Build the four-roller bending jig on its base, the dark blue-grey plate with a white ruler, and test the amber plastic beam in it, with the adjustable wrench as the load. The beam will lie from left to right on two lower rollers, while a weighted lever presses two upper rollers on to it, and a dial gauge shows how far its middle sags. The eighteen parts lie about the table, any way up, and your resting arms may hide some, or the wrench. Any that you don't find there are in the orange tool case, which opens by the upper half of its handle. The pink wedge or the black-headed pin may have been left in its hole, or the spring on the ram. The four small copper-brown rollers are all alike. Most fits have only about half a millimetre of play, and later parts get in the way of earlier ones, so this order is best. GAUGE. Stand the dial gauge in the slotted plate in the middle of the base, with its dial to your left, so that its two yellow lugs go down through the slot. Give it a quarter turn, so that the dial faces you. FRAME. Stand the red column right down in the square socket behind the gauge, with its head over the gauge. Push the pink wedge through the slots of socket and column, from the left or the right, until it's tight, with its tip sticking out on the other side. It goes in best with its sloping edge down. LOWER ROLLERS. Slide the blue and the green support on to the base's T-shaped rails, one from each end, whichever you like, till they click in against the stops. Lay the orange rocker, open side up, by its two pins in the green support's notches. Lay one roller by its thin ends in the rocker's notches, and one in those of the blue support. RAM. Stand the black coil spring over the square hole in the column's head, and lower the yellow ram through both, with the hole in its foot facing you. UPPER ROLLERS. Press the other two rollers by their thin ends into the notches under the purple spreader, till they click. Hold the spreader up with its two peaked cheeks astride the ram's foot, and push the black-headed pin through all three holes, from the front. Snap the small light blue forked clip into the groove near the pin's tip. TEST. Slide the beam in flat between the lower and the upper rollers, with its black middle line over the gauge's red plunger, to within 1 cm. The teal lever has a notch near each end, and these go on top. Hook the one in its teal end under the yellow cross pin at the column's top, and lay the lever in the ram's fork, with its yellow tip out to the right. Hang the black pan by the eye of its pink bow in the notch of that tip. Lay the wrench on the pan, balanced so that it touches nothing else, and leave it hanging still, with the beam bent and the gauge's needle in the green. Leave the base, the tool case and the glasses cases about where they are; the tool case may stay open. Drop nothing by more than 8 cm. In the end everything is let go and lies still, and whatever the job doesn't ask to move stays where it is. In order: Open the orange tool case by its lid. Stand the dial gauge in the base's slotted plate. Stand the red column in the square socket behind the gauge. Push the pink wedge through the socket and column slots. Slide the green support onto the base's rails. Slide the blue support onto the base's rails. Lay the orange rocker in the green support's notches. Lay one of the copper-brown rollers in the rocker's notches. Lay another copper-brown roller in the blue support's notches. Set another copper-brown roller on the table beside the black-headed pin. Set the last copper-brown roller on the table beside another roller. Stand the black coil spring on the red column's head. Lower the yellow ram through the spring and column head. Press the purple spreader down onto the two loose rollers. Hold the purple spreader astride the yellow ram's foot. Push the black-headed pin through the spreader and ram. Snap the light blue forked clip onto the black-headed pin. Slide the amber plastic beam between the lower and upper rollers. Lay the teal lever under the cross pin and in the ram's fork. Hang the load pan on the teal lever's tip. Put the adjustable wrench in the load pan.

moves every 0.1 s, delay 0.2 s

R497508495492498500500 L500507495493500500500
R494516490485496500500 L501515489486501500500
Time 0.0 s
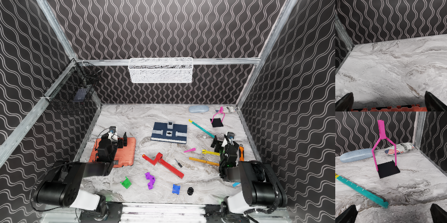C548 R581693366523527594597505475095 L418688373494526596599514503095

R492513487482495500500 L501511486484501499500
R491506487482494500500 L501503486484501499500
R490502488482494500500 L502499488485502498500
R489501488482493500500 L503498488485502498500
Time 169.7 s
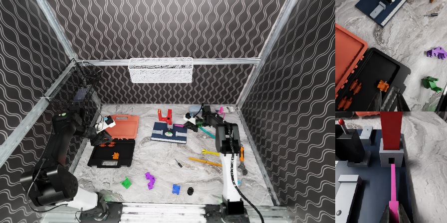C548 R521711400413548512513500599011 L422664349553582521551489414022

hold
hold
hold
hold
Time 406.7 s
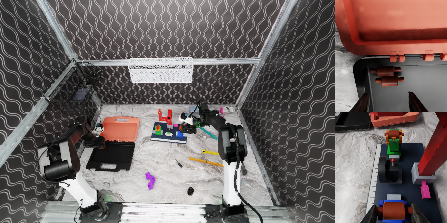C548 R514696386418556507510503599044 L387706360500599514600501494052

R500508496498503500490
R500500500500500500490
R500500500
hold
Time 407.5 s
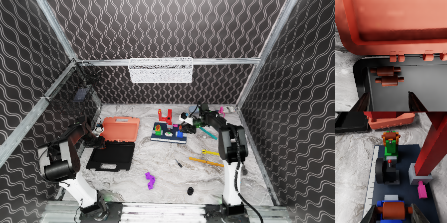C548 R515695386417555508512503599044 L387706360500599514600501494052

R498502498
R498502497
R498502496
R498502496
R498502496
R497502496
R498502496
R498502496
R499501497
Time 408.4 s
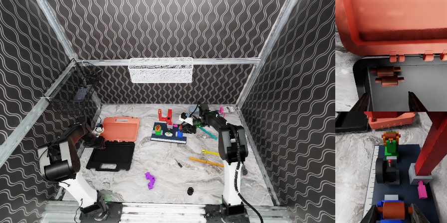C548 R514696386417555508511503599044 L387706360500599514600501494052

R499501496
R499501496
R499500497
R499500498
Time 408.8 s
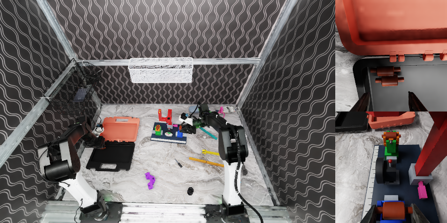C548 R514696386417555509511501599044 L387706360500599514600501494052

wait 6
R500501498497500500490
R500502497496500500490
R500502497496500500490
R500504497496500500490
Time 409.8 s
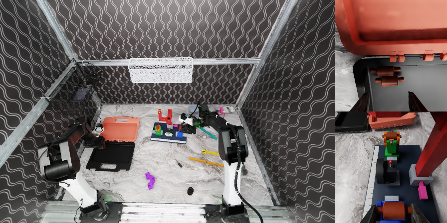C548 R514696386417555508511502599044 L387706360500599514600501494052

R501504498
R501503501
R501503501
R501503501
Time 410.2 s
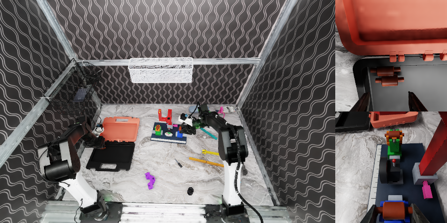C548 R514696385417556507511504599044 L387706360500599514600501494052

R501503501
R501503501
R501503501
R501503501
R501503501
R501503501
R501503501
R501502501
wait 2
R500497501
R500497501
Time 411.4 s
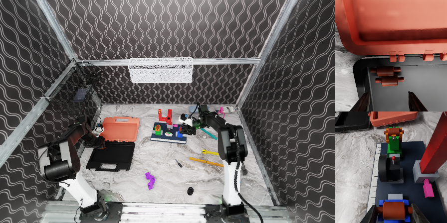C548 R514698385417556506511506599044 L387706360500599514600501494052

R499497500
R499497500
R499497500
R500497501
R500498501
R499498500
R499498500
R499498500
R500498501
R500498500
R499498500
R499498501
R500499502
hold
R500500502
R500501502
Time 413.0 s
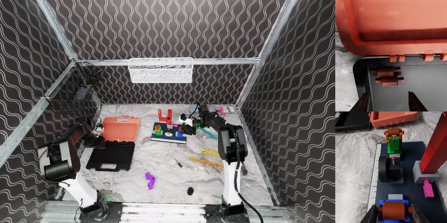C548 R514697385417555506511506599044 L387706360500599514600501494052

R501502502
R501502502
R500502502
R500502502
R500502502
R500502502
R500502502
R500502502
R501502502
R501501501
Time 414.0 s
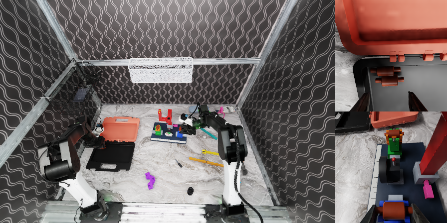C548 R514697385416554506511506599044 L387706360500599514600501494052

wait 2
R501502501
R502504501
R502504501
R502505501
R501505500
R501505500
R501504499
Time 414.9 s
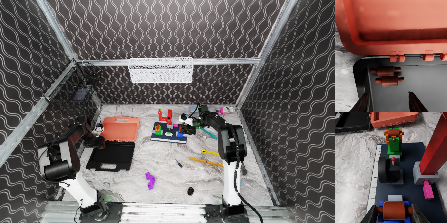C548 R514698385416554506511506599044 L387706360500599514600501494052

R501504499
R501504499
R501504499
R501504499
R501504499
R501503499
R501503499
R501503499
R501503499
R501503499
R500502499
R500502499
R500502499
R501502499
R501502499
hold
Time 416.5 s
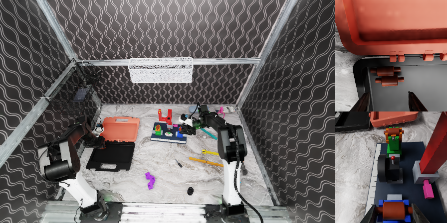C548 R514698385416554506511505599044 L387706360500599514600501494052

hold
hold
hold
R500501499499500499532 L500502501502500500481
R500501499499500499532 L500503503503499500481
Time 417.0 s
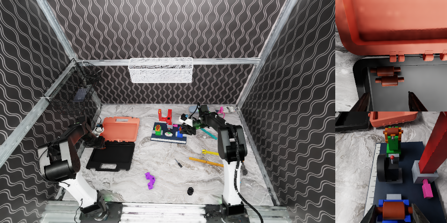C548 R514698385416554506511505599044 L387706360500599514600501494052

R502498499499500499528 L501505501503498500490
R504493498 L501506499503498500500
R506486498 L502504498
R508481498
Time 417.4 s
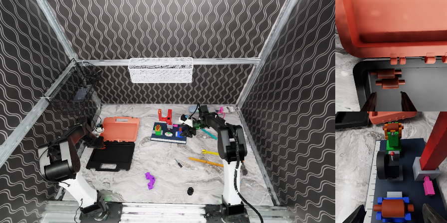C548 R515700384418556506511507599074 L387708360500599515600501494034

R515472498502500501500 L500497502
R519464498504501500500 L500496502
R525456493506503500500 L501496501
R528448488509505499500 L501496500
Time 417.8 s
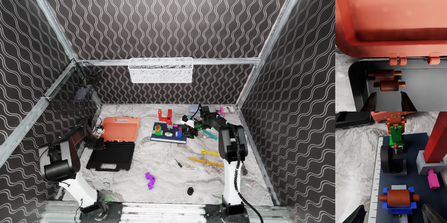C548 R519701382418558503512512599074 L387709360500599516600501495034

R524449485510505499500 L501496500
R524454481509505498500 L500497501
R524461478508505498500
R527466474507506498500
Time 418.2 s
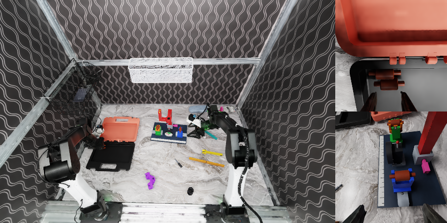C548 R529690377421560512520506598074 L388708360500598517600501496034

R520470481507505499500
R520468482507504498500
R521467480507504498500
R525467473506505498500
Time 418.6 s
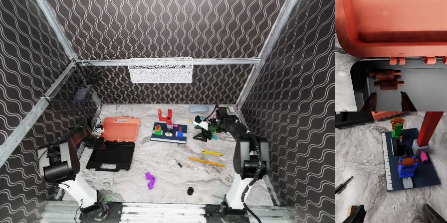C548 R537685370424562519526503596074 L388708360500598517600501496034

R519470478506504499500
R519468478507504498500
R520470476507504498500
R524469470506505498500
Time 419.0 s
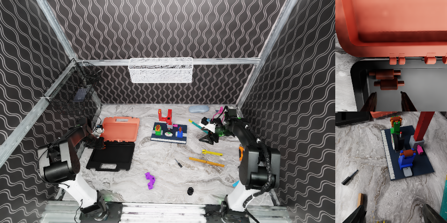C548 R544679364427563525532500595074 L388708360500598517600501496034

R526467471507506498500
R522468474507505498500
R516473477505503498500
R511478481504502499500
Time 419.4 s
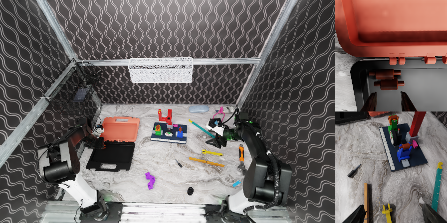C548 R553672355431564534540495592074 L388708360500598517600501496034

R508481484504502499500
R507481486505501499500
R506481488505501499500
R505482490505501499500
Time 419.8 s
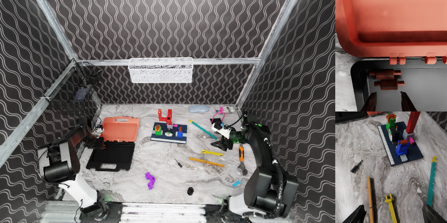C548 R557670352433565536542494590074 L388708360500598517600501496034

R504483491505501499500
R503483493505501500500
R503482493505501500500
R503483494506501500500
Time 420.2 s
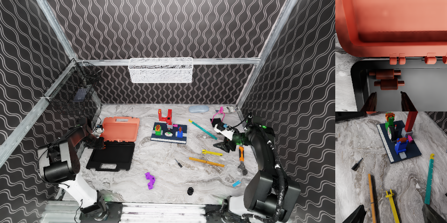C548 R559668350435566538545493589074 L388708360500598517600501496034

R502482495506501500500
R500483496506500500500
R498485497505499500500
R497486497505499500500
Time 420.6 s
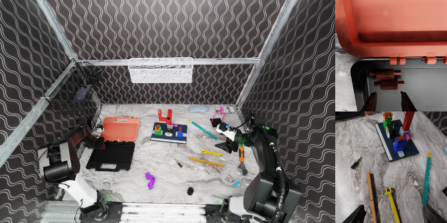C548 R561667349436566540546491588074 L388708360500598517600501496034

R497486498505499500500
R497486498505500500500
R498487498504500500500
R498490499503500501500
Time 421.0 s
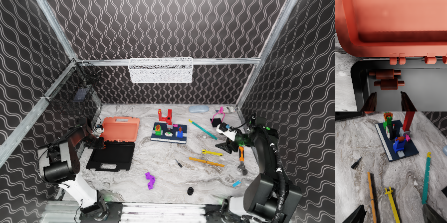C548 R561667348436565540545490588074 L388708360500598517600501496034

R499494501
R499495502
R499496503
R500496502
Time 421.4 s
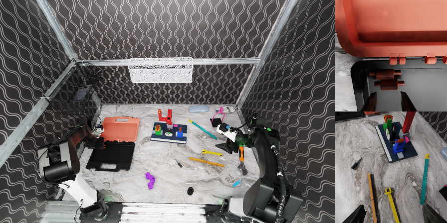C548 R560665348436565542545488588074 L388708360500598517600501496034

R500498502
hold
hold
hold
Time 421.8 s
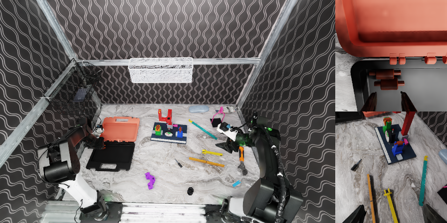C548 R560663348436564542545487588074 L388708360500598517600501496034

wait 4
L501503501
L501505503
L501508503
L501511503
L501511503
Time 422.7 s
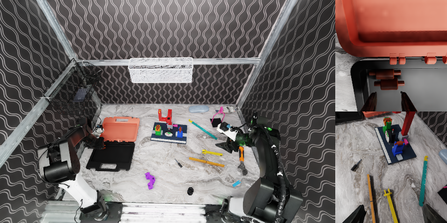C548 R560664348435564542545488588074 L388708360500598517600501496034

L502512502
L502513501
L502511501
L502509501
